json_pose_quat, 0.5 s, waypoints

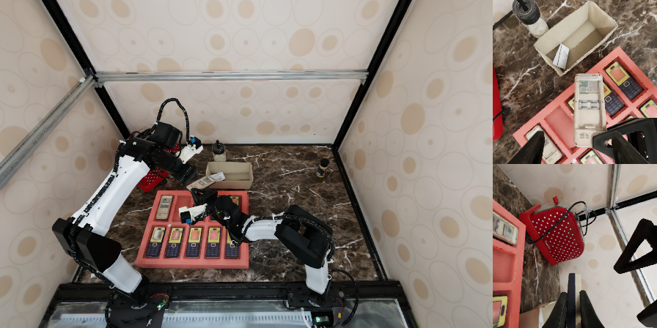R 309 131 198, 66 75 -6, 26 -15 95, 14. L 353 142 264, 37 -31 -88, -65 -76 -1, 64. Camera -129 -55 885, 64 -1 -77, -1 -100 0
{"right": {"position": [0.309, 0.131, 0.198], "rotation": [0.143, 0.353, 0.635, 0.672], "gripper": 0.014}, "left": {"position": [0.353, 0.142, 0.264], "rotation": [0.082, 0.908, -0.340, 0.233], "gripper": 0.064}}

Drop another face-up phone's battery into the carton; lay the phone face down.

{"right": {"position": [0.302, 0.133, 0.219], "rotation": [0.282, 0.200, 0.679, 0.648], "gripper": 0.000}, "left": {"position": [0.344, 0.127, 0.264], "rotation": [0.083, 0.911, -0.328, 0.237]}}
